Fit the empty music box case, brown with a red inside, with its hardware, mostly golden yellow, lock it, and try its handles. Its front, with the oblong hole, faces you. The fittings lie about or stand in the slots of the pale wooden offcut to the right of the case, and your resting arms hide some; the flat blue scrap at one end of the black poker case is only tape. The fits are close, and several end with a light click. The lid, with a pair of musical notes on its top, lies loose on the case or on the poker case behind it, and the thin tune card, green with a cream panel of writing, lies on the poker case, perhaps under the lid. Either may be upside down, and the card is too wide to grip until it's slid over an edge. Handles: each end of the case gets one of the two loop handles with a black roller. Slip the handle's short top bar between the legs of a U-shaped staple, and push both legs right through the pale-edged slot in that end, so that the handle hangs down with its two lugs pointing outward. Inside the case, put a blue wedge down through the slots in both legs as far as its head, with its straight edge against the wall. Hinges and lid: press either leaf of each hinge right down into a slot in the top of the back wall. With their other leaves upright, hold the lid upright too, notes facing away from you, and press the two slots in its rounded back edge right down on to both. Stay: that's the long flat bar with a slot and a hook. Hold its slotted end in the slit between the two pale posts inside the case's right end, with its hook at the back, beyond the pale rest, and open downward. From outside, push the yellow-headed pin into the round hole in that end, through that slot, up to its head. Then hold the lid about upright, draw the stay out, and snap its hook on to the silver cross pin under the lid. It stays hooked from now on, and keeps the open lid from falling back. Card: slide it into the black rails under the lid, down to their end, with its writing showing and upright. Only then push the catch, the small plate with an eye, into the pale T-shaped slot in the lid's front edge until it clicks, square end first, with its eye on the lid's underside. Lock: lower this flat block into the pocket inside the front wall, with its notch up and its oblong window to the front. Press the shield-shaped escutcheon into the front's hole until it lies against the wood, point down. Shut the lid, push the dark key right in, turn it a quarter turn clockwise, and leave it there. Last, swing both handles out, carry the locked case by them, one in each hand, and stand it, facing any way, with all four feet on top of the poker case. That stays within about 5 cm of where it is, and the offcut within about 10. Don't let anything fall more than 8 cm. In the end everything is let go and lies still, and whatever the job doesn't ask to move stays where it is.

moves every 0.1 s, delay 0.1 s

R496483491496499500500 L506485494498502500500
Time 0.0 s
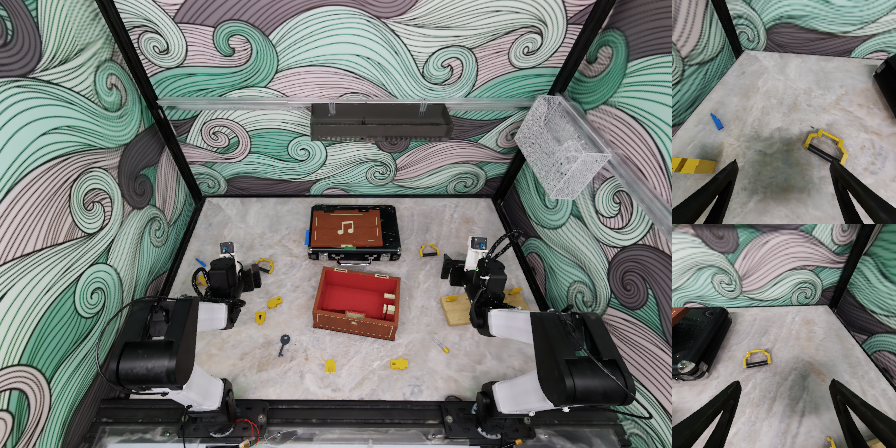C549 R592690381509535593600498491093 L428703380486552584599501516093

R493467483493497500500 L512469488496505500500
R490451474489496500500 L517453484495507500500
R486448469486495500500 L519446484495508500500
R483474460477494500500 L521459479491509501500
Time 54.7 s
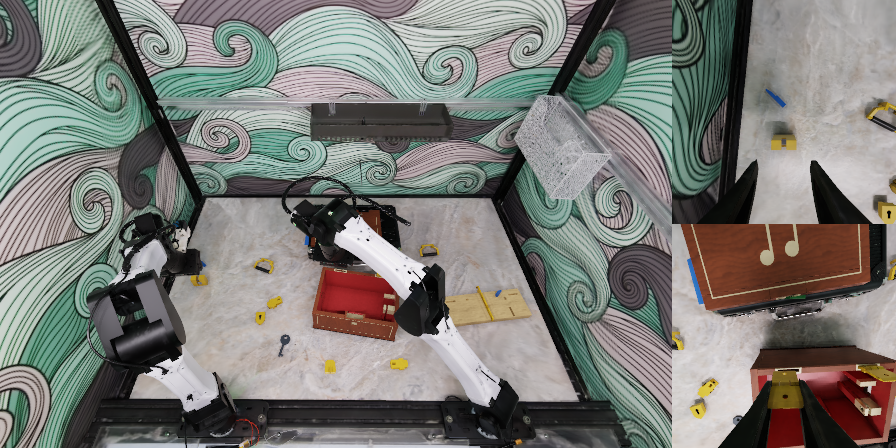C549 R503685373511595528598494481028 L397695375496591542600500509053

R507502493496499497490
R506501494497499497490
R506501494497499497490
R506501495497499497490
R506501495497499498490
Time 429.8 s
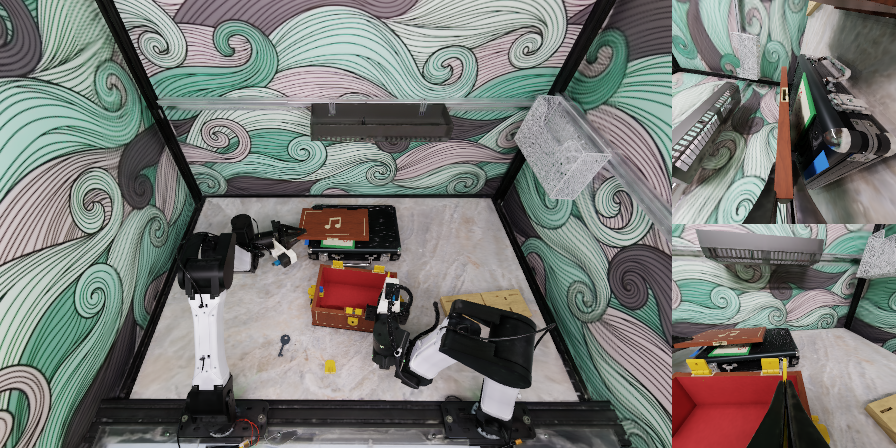C549 R535682356515501599599500485003 L478694407596503529502599484012

L500450500518501499490
L500452500520501500490
L500453499520501500490
L500453500521501500490
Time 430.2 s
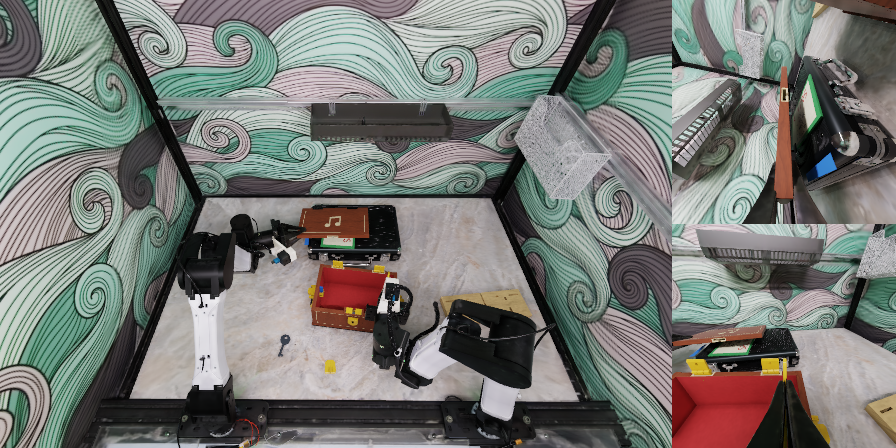C549 R535682356515501599599500485003 L478692407596501529504598481012

L500455499520501500490
L500464499517501500490
L500477499512501500490
L500490500507501500490
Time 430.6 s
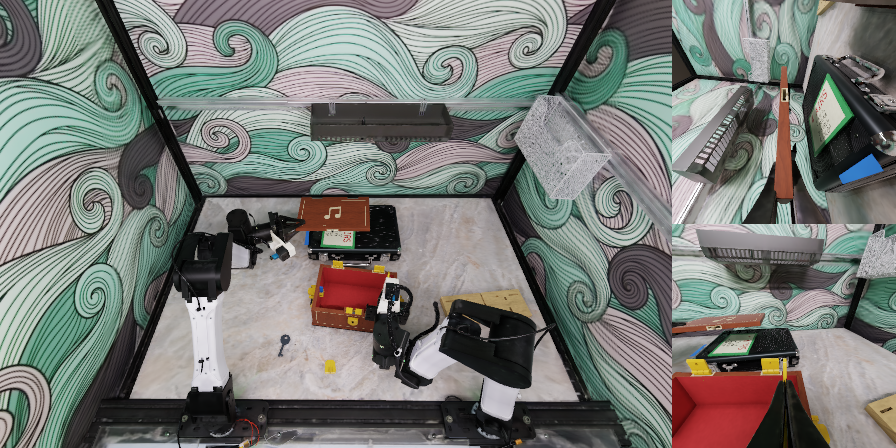C549 R535682356514501599599500486003 L478682407596497528505600494012

L500498502503500500490
L500500503
L499502503
L499504503
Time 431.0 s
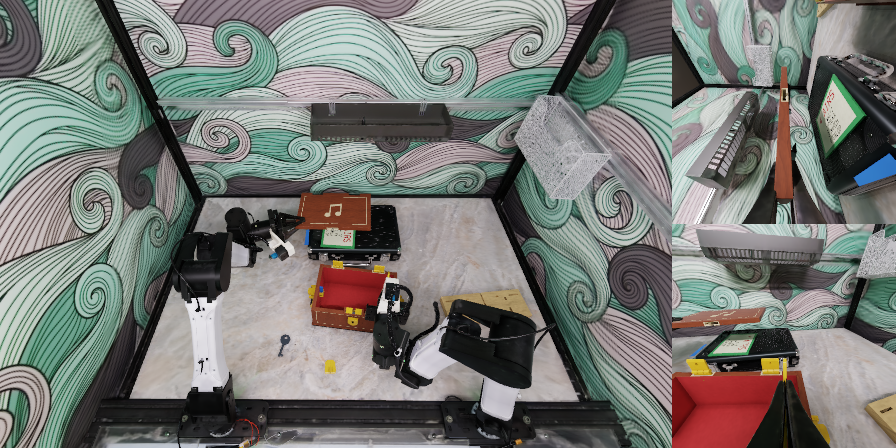C549 R535682356514501599599500486003 L478680406596496526504600499012

L499505502
L500504502
L500504502
L500504502
L499504502
L499504502
L500504502
L500504501
L500504501
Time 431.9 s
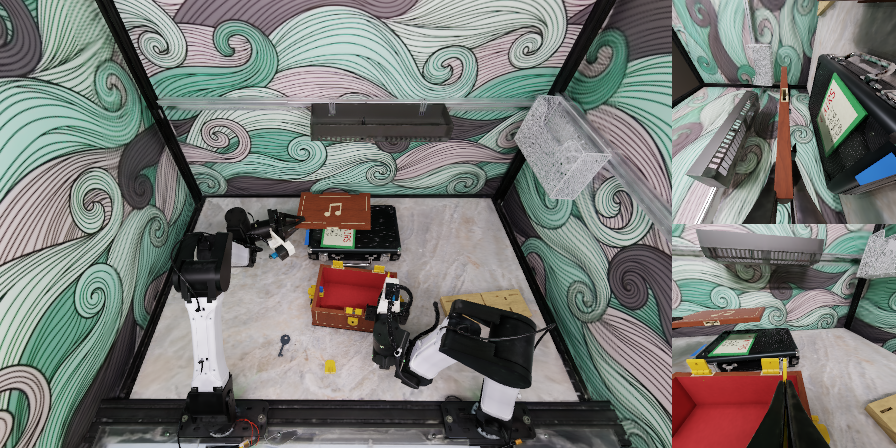C549 R535682356514501599599500486003 L478679406596496527504600499012

L500504500
L500503500
L500503500
L500503500
hold
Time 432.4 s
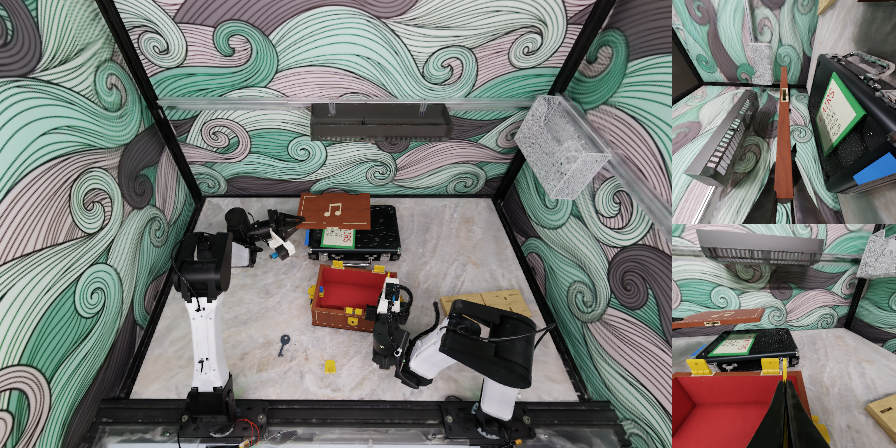C549 R535682356514501599599500486003 L478680407596496527505600498012

hold
hold
hold
L503494496495501500490
L505489492489501500490
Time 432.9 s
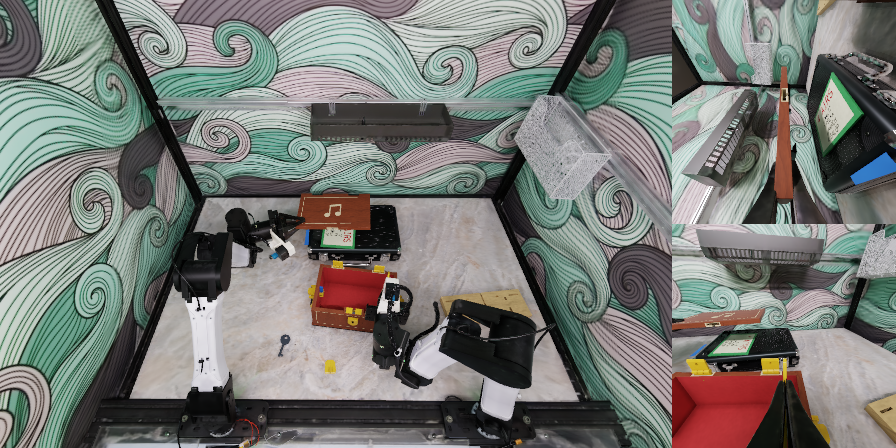C549 R535682356514501599599500486003 L478681407596496527505600497012

L507484488484501500490
L510475484482502500490
L512470481483503501490
L512472480482503501490
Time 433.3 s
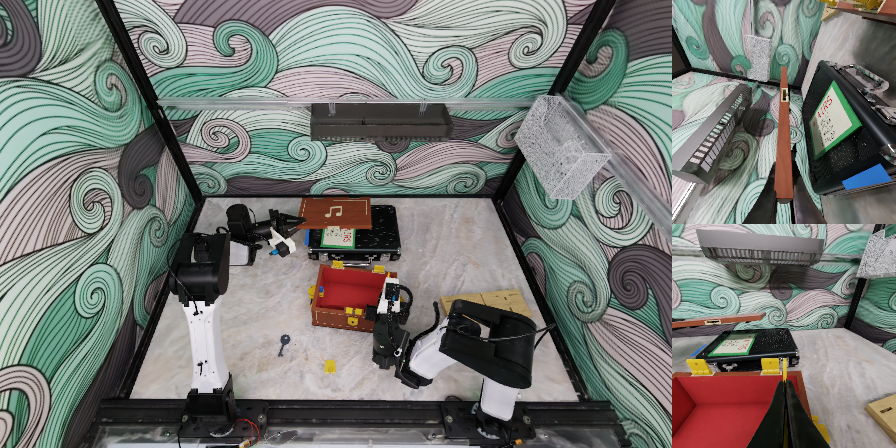C549 R535682356514501599599500486003 L479679406596501528505598482012

L511479479480503501490
L510483478479504501490
L511484477479504501490
L511480476480505501490
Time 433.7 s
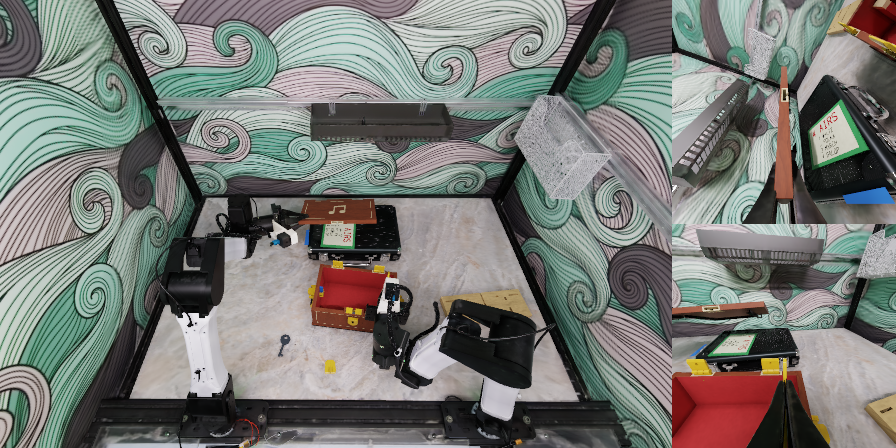C549 R535682356514501599599500486003 L482674403596507527504592462012

L512475477481505501490
L512469477483506500490
L512467476484506500490
L511468475483506500490
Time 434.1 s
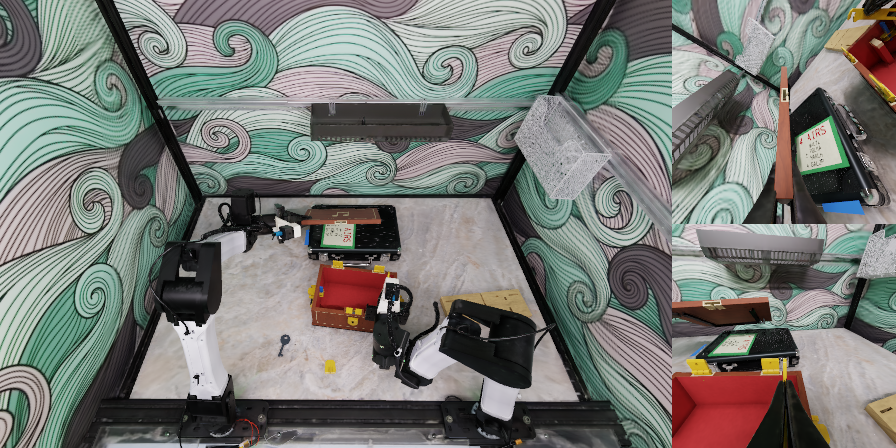C549 R535682356514501599599500486003 L484671399596515525502582442012

L512469473482506500490
L512469472482507500490
L512469471482507499490
L512467470482507499490
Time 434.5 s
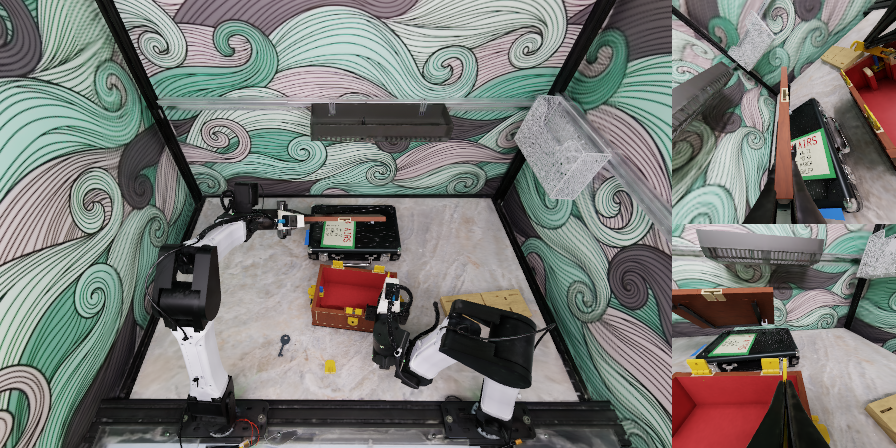C549 R535682356514501599599500486003 L487667397595523521499569427012

L512467469482507499490
L512465468481507498490
L512464468481508498490
L511465467480508497490
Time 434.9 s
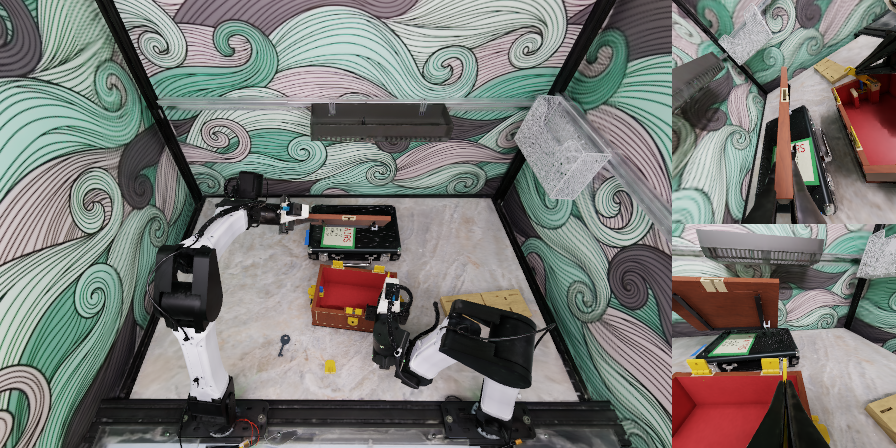C549 R535682356514501599599500486003 L489662393594530515496553416012

L512467467479507497490
L512474467477507497490
L512480468475507498490
L512481470474507498490
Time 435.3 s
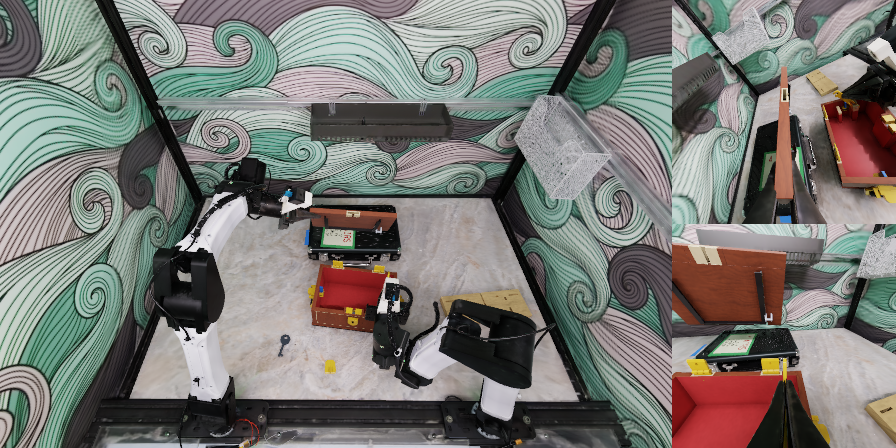C549 R535682356514501599599500486003 L491653388593535508493540409012

L512482470473506498490
L512481469473506497490
L512479468473506497490
L512477468472506497490
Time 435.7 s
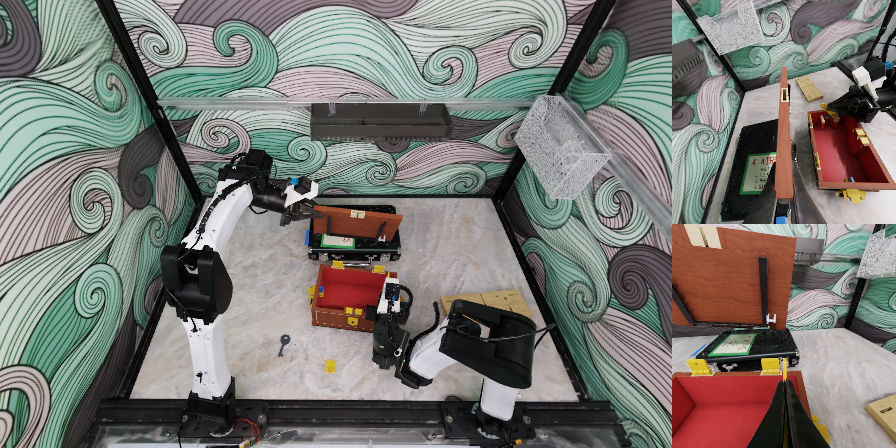C549 R535682356514501599599500486003 L494649385592540499489522403012

L509482472477505496490
L507487475482504494490
L505491479486503493490
L505491484490502492490
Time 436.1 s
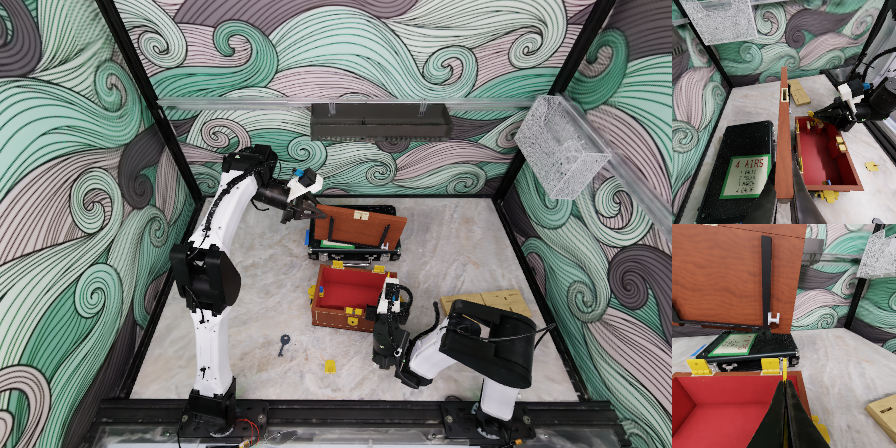C549 R535682356514501599599500486003 L495646381590543492487508401012

L505490486492502492490
L506490487492503492490
L506487488494502492490
L506485490496502491490
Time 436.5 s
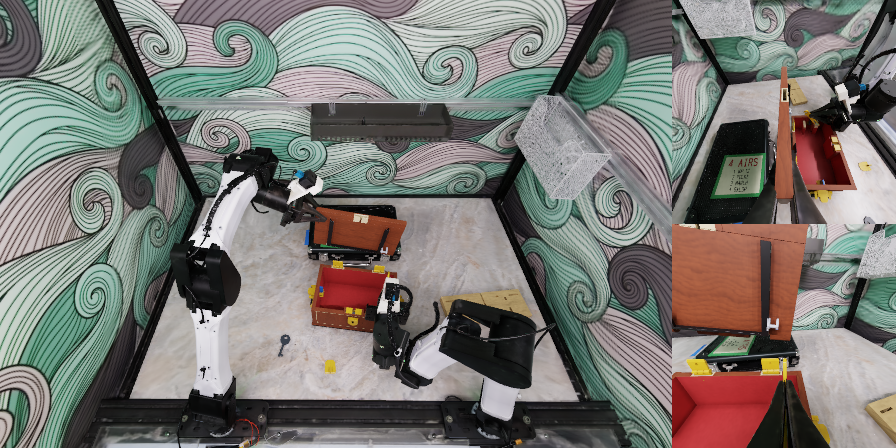C549 R535682356514501599599500486003 L495648380590543490487503401012

L505485493498502491490
L504486495499502492490
L503487496499501493490
L502490498500501495490
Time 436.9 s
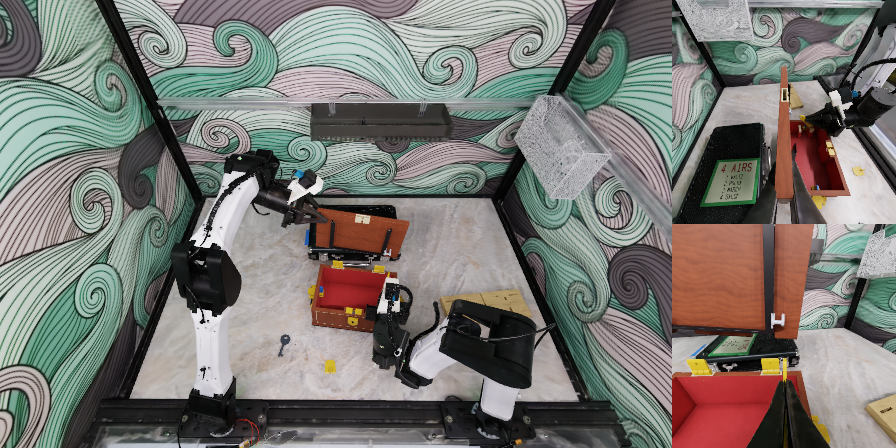C549 R535682356514501599599500486003 L496646378591539487486500401012

L501493499501500497490
L500495500
L500497500
L500498500
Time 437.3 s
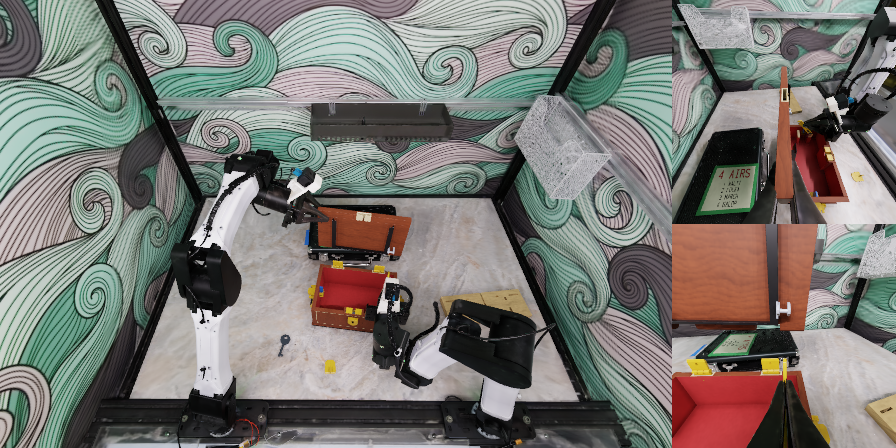C549 R535682356514501599599500486003 L497645378592536486486500401012

L499498500
hold
hold
hold
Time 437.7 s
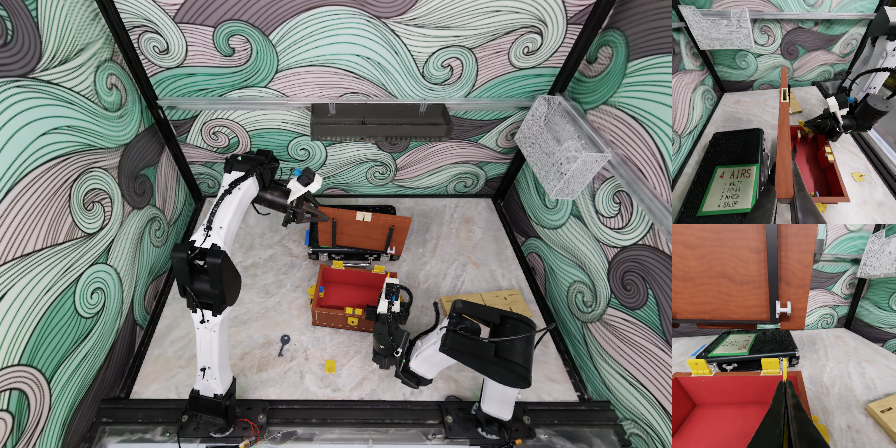C549 R535682356514501599599500486003 L497645378593536487486500401012

hold
hold
L500502501
L500503501
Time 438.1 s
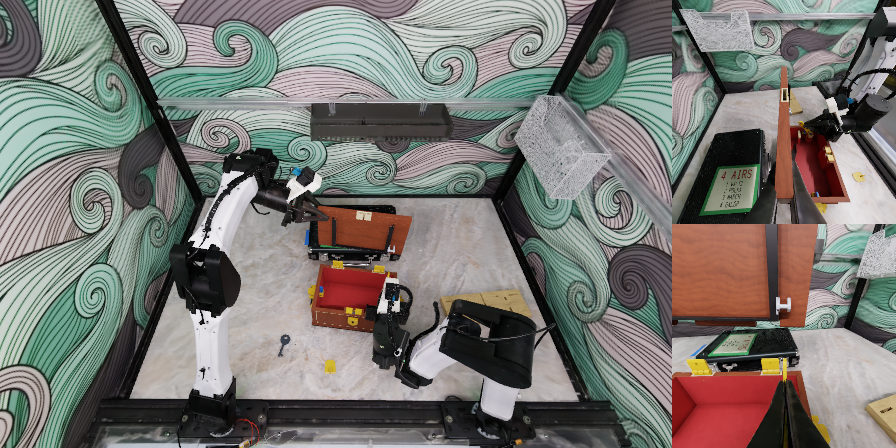C549 R535682356514501599599500486003 L497644377593536487486501401012

L500507499
L499511497
L499513496
L499511496
L500509498
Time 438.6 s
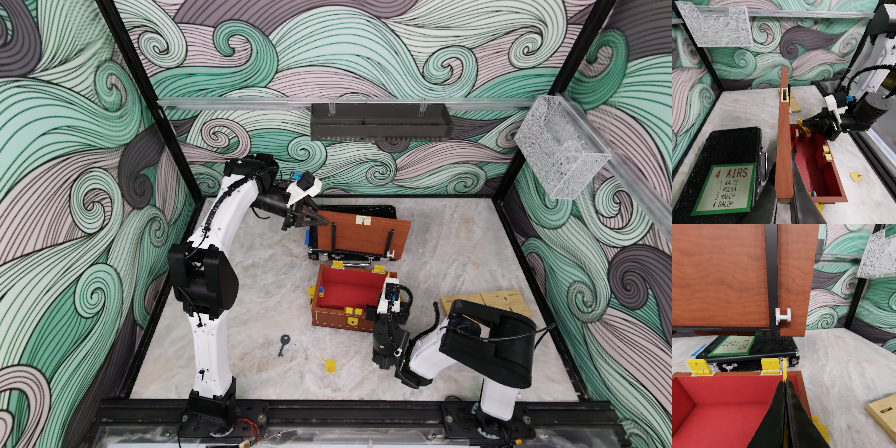C549 R535682356514501599599500486003 L496647376592536486486499401012

L500508498
L500508498
L500509498
L500507499
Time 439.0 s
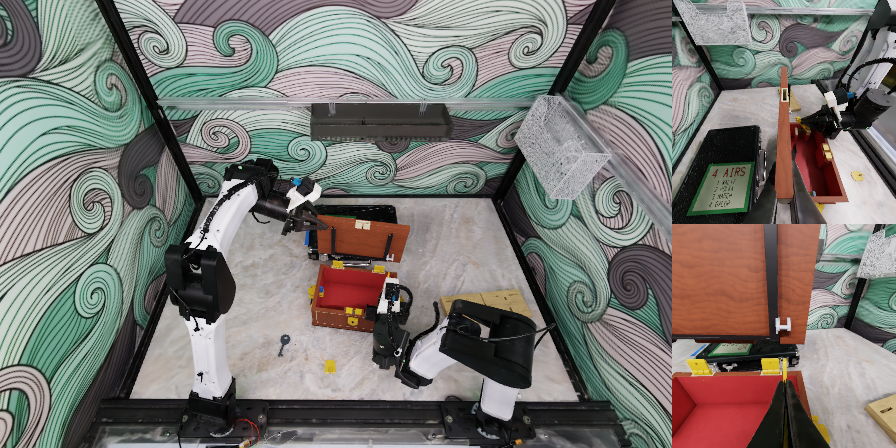C549 R535682356514501599599500486003 L496649375593536487486500401012

L500504500
L500502501
hold
hold
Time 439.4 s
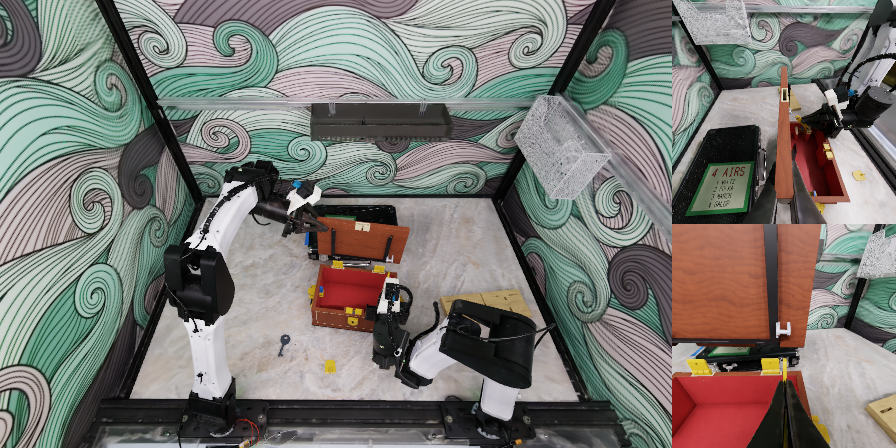C549 R535682356514501599599500486003 L496650375593536487486501401012

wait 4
L499506500
L498510501499500499490
L498513501
L499512502
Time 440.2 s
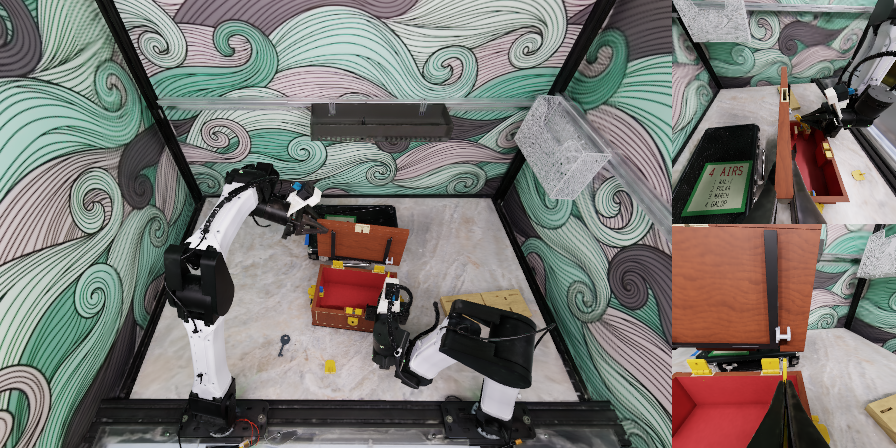C549 R535682356514501599599500486003 L496652374592536487486499401012

L500508502
L500506502501500498490
L500505502
L500505502
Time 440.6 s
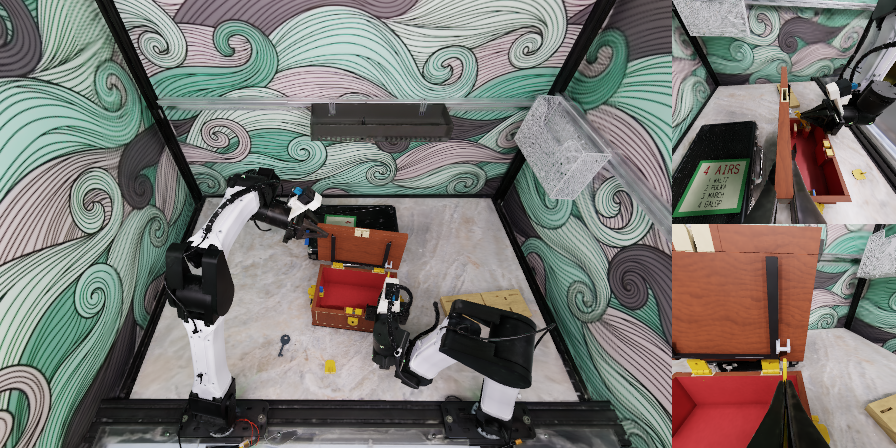C549 R535682356514501599599500486003 L496656374592536486486498401012

L500504502
L500504502
L500503501
hold
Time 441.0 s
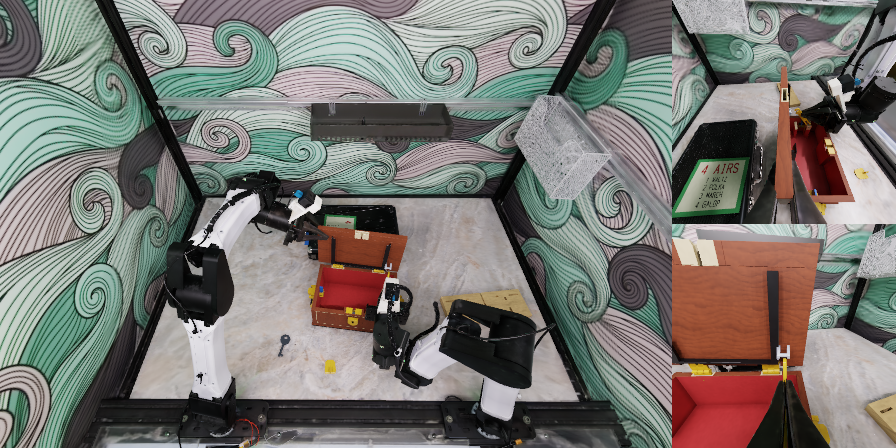C549 R535682356514501599599500486003 L496658374592536486486498401012

L500498501
L500497501
L500497500
L500497500
L500497500
L500497500
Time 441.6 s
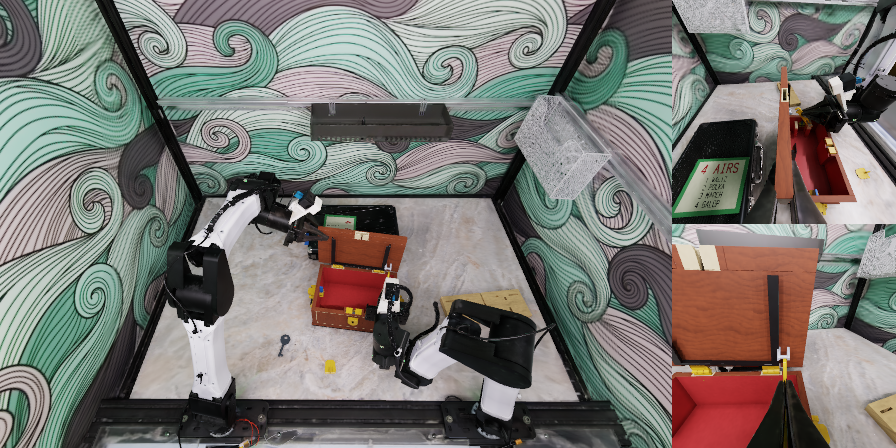C549 R535682356514501599599500486003 L496659375592535486486498401012

L500498500
hold
hold
hold
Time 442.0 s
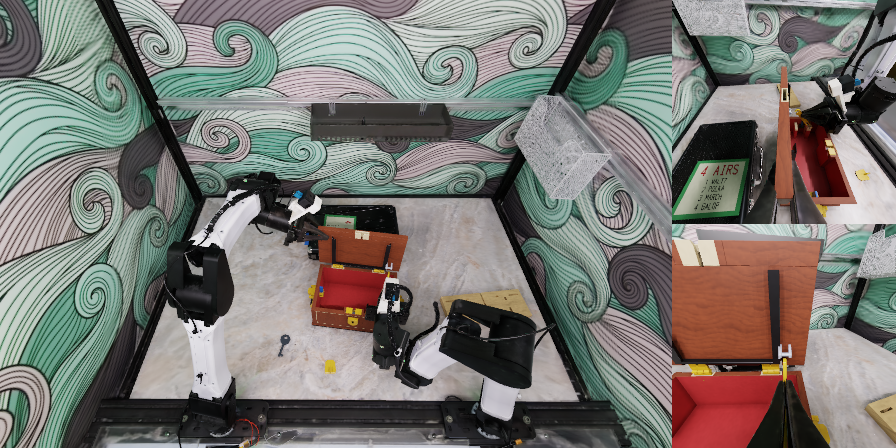C549 R535682356514501599599500486003 L496658374593534486486498401012

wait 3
L498500501500500499490
L498500502
L498500502
hold
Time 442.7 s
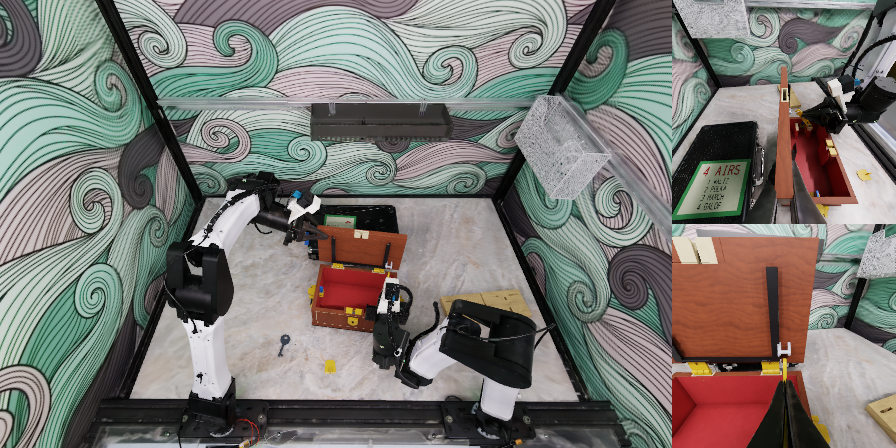C549 R535682356514501599599500486003 L496658375593534487486500401012

hold
hold
hold
hold
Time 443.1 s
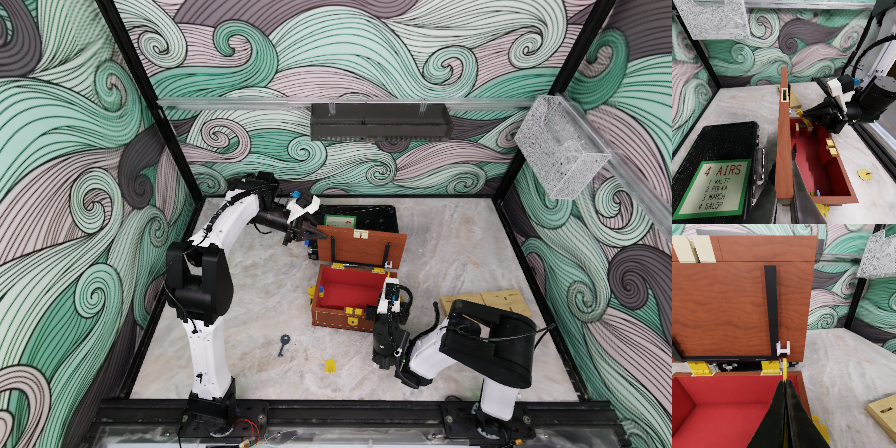C549 R535682356514501599599500486003 L496658375593533487486500401012

L501501502
L501502502
L501503502
L501504501
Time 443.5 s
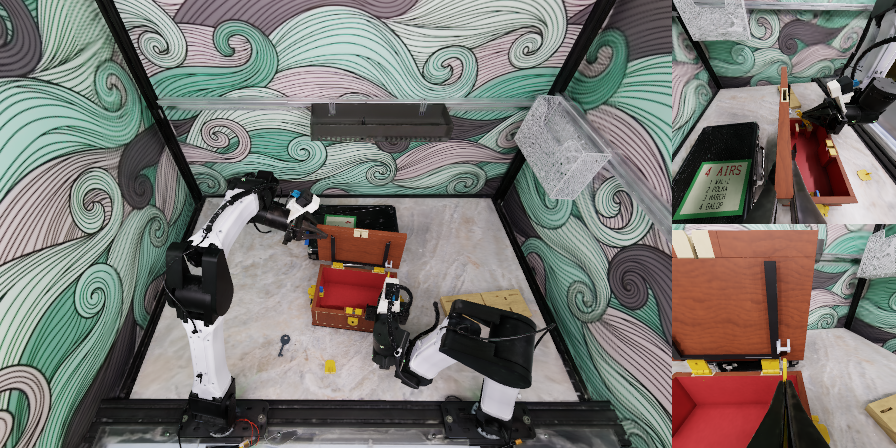C549 R535682356514501599599500486003 L496657375593533487486500401012

L501504501
L501504501
L500504501
L502504500
L503504499499501500490
L503503498
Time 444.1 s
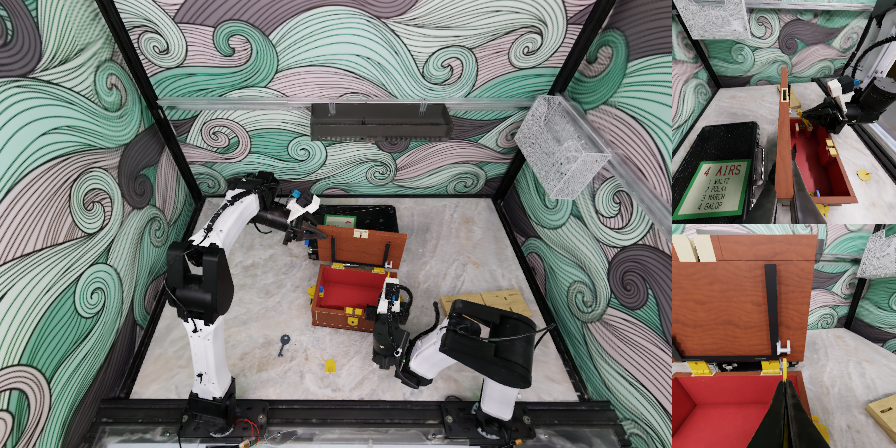C549 R535682356514501599599500486003 L496658375593533486486500401012

L502503498
L501502499
hold
L501501499
L501501499
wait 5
L501501499
L501501498
L501501498
L501501499
hold
hold
hold
hold
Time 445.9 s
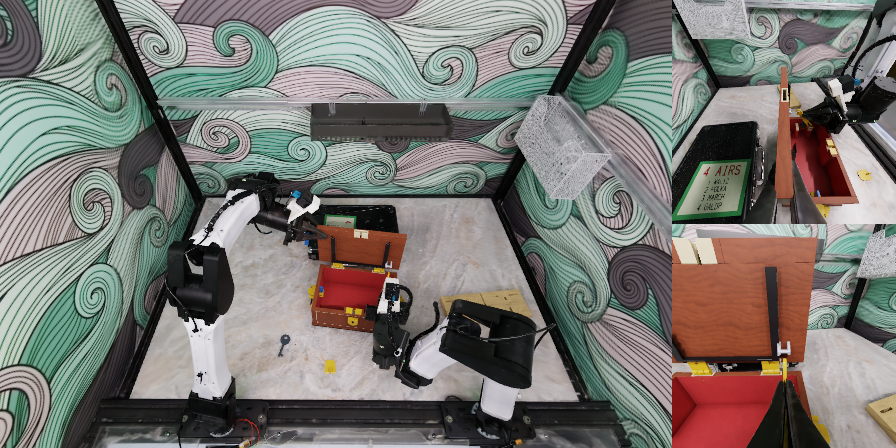C549 R535682356514501599599500486003 L496658375593533486485500401012

hold
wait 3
L500501499
L500503499
L500504499
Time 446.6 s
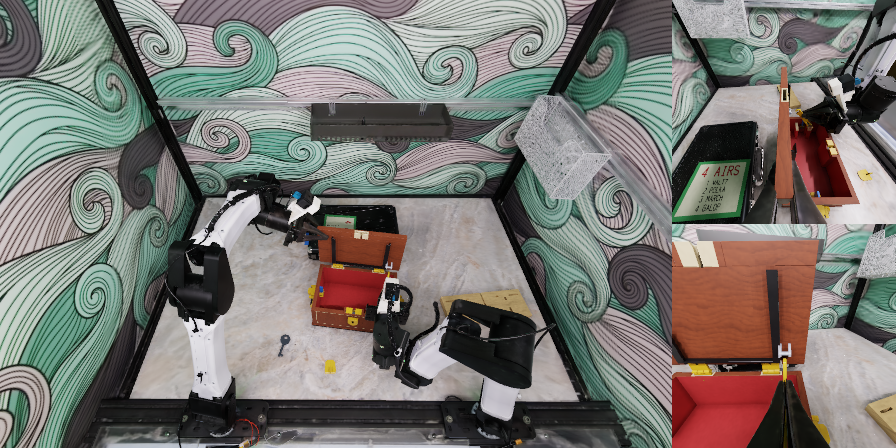C549 R535682356514501599599500486003 L496659375593533486485499401012

L500503500
L500502501
L500502501500499500490
L500502500
